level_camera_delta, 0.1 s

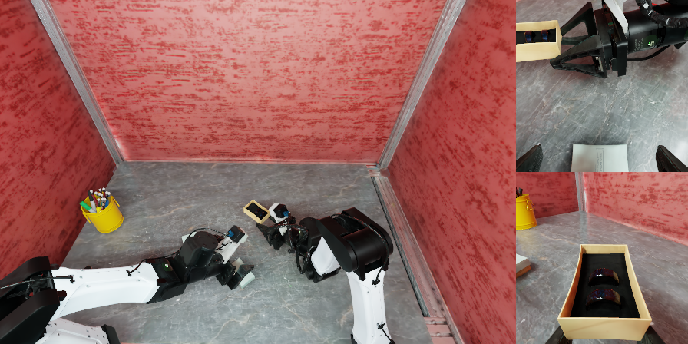R 21 735 504, -75 14 65, 65 -1 76, 45. L -53 706 366, 64 57 52, 63 0 -78, 89. Camera 815, 0 71 71, 100 0 0

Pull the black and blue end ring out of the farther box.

R500500500500500500496 L502434511497499504494
